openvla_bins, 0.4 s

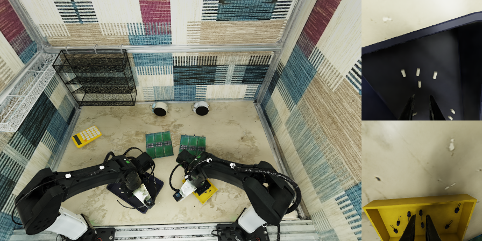R 68 301 853, -1 62 79, -60 -63 48, 14. L -186 309 842, 3 61 79, -73 55 -41, 19. Camera 884, -1 -63 -77

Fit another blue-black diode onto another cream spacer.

128 130 131 127 130 127 35 128 133 134 126 127 130 51
